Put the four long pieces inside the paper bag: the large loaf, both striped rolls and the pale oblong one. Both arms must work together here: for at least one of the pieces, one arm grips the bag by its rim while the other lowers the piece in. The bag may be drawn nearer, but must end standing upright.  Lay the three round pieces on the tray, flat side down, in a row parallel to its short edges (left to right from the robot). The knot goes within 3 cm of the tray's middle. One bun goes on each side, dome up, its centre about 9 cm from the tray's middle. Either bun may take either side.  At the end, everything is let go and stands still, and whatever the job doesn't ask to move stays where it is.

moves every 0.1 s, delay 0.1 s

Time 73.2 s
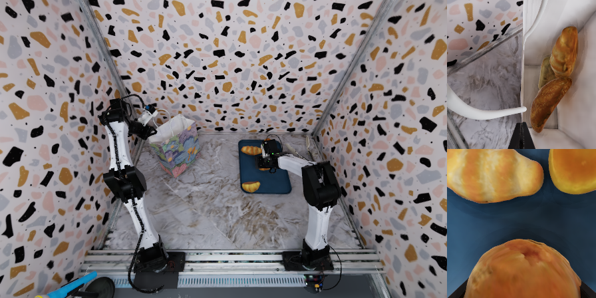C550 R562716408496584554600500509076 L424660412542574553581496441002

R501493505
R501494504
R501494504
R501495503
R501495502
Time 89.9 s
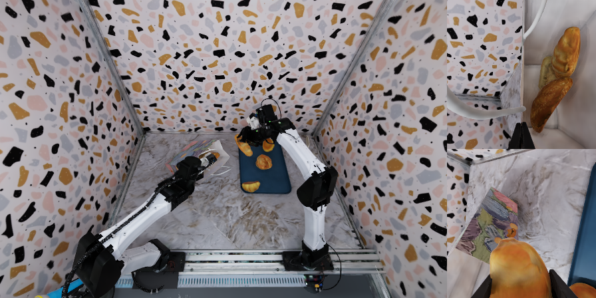C550 R523663401442574534580559510048 L472662373497542591551579465002

R473485472482515518500
R470488473481514517500
R467490475481514517500
R463498479483511516500
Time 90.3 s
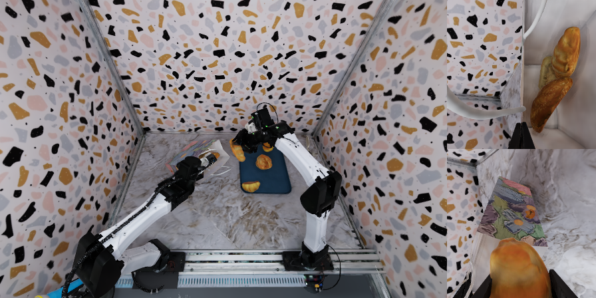C550 R514660390436571529570570483048 L472662373497542591551579465002

R461506482484509514500
R461513493488506511500
R465515502492504508500
R470520508495503506500
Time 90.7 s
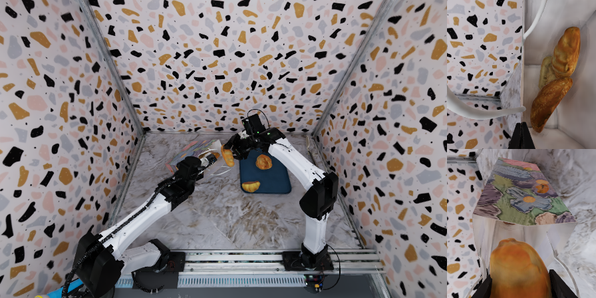C550 R505662384432569524562572469048 L472662373497542591551579465002

R475527513496502503500
R479527514497501502500
R483524513
R485518512
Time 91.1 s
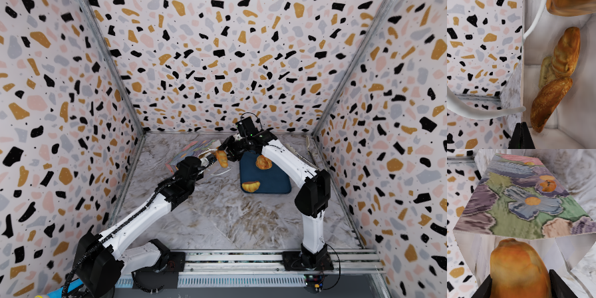C550 R500668386431569522560571464048 L472662373497542591551579465002

R486512510
R487511508
R487513508
R488515507
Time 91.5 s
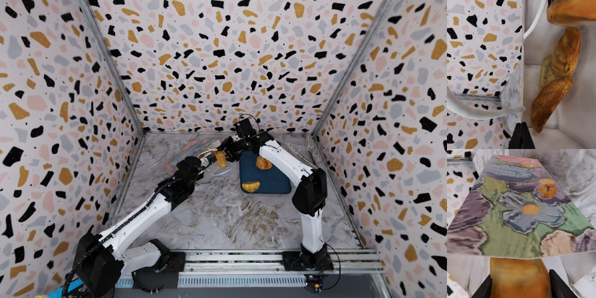C550 R498671388431569522559572464048 L472662373497542591551579465002

R488518507500499500500
R489518506
R491518506
R492513505
